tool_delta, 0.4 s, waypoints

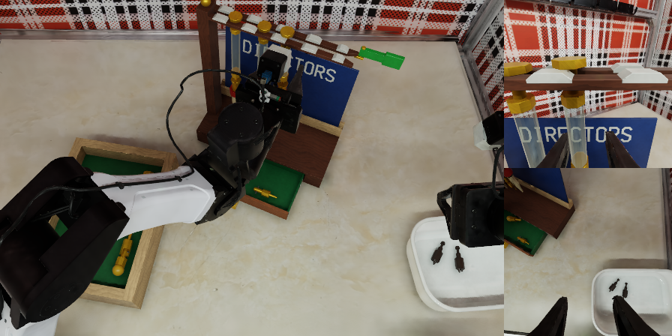R 291 502 227, -8 80 59, 99 3 10, 42. L 72 523 461, 40 -8 91, 92 0 -40, 31. Camera 755, 2 88 47, 100 -3 0

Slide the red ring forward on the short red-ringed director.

R500500500499500500499 L502500500501500500469
